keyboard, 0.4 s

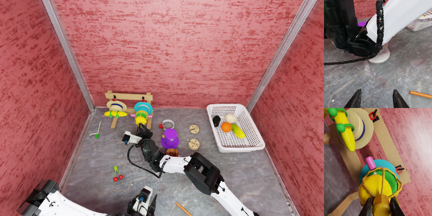R -112 724 554, -33 -10 94, 41 -91 5, 20. L -35 717 201, 40 35 85, 90 1 -43, 36. Camera 888, 1 72 69, 100 -2 0

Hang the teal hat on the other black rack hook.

R> f2 x12 L> x1
